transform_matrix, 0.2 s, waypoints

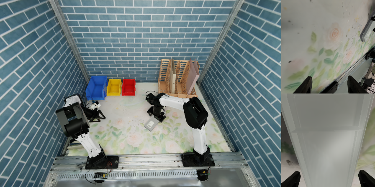R 298 -63 27, -1 0 -100, -67 -74 1, 88. L 255 339 103, -1 -64 -76, 0 -76 64, 53. Camera -165 75 848, 67 -2 -75, -2 -100 1
right matrix: 0.739 -0.674 -0.011 0.298 -0.674 -0.739 -0.005 -0.063 -0.005 0.011 -1.000 0.027; gripper: 0.088
left matrix: 1.000 0.001 -0.014 0.255 -0.008 -0.765 -0.644 0.339 -0.011 0.644 -0.765 0.103; gripper: 0.053

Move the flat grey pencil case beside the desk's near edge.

right matrix: 0.739 -0.674 -0.009 0.298 -0.674 -0.739 -0.006 -0.063 -0.003 0.011 -1.000 0.022
left matrix: 1.000 0.000 -0.013 0.255 -0.008 -0.765 -0.644 0.339 -0.010 0.644 -0.765 0.103; gripper: 0.052
